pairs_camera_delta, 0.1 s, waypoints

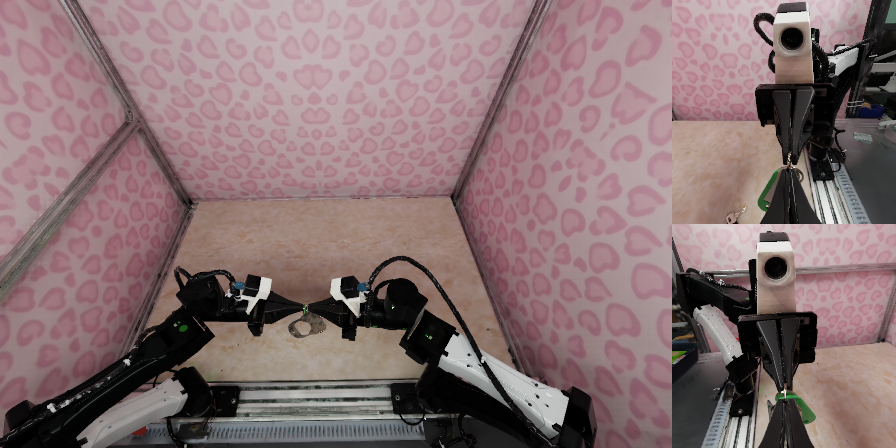R -45 178 595, -100 -5 8, 10 -74 67, 2. L -83 177 599, 100 0 1, 1 76 -65, 1. Camera 885, -1 -64 -77

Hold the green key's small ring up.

R: position x=+0 y=-3 z=-2 rotation rx=+0.0 ry=+0.0 rz=+0.1 grip=-2 | L: position x=+0 y=-2 z=+1 rotation rx=+0.1 ry=+0.0 rz=-0.2 grip=-1
